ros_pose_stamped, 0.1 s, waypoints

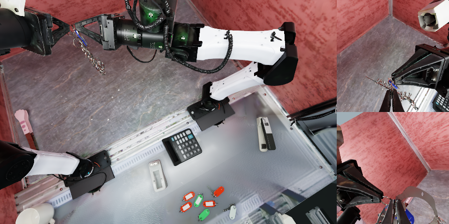R 220 14 429, 53 84 12, 70 -36 -61, 2. L 210 49 452, 48 -58 -66, -77 -64 0, 2. Camera -142 -30 714, 27 -12 -95, -47 -88 -2
right_pose: {position: {x: 0.2198, y: 0.0140, z: 0.4289}, orientation: {x: -0.655, y: -0.112, z: -0.501, w: 0.555}}
right_gripper: {position: 0.0019}
left_pose: {position: {x: 0.2100, y: 0.0490, z: 0.4520}, orientation: {x: 0.825, y: -0.384, z: 0.376, w: 0.177}}
left_gripper: {position: 0.0016}

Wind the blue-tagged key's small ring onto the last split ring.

right_pose: {position: {x: 0.2191, y: 0.0131, z: 0.4325}, orientation: {x: -0.649, y: -0.111, z: -0.505, w: 0.558}}
right_gripper: {position: 0.0000}
left_pose: {position: {x: 0.2101, y: 0.0490, z: 0.4519}, orientation: {x: 0.827, y: -0.383, z: 0.374, w: 0.171}}
left_gripper: {position: 0.0000}
